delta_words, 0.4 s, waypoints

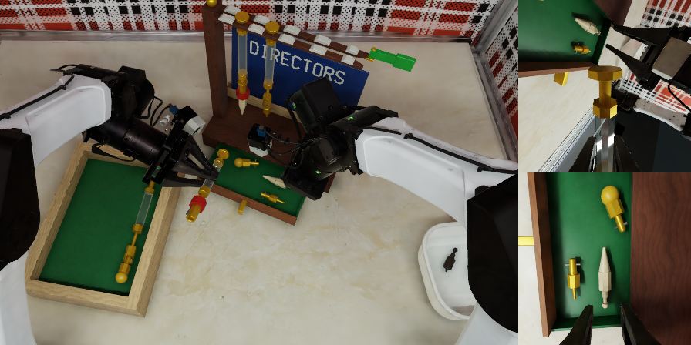R 83 696 362, -27 94 21, 41 -8 91, 24. L -67 630 328, 86 42 -30, 48 -86 16, 14. Camera 755, 2 88 47, 100 -3 0

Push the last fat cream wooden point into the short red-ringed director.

R left 15 down 32 away 8 ccw 1 close 1 L right 0 tipaway 0 close 14
